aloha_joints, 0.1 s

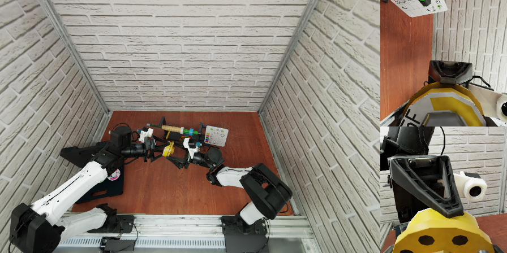R joints 39 89 31 73 -38 11, 247 23 269, 21 96 20, 98 -21 -4, 76. L joints -25 65 49 -10 45 -70, 252 54 276, 27 -91 -31, 7 -30 95, 66. Camera -112 -58 881, 63 0 -78, 1 -100 0
[-0.430, 1.139, 0.854, -0.170, 0.787, -1.213, 0.71, 0.678, 1.548, 0.538, 1.269, -0.665, 0.194, 0.81]

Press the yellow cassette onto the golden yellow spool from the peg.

[-0.429, 1.142, 0.864, -0.176, 0.793, -1.207, 0.64, 0.678, 1.544, 0.533, 1.275, -0.663, 0.195, 0.74]
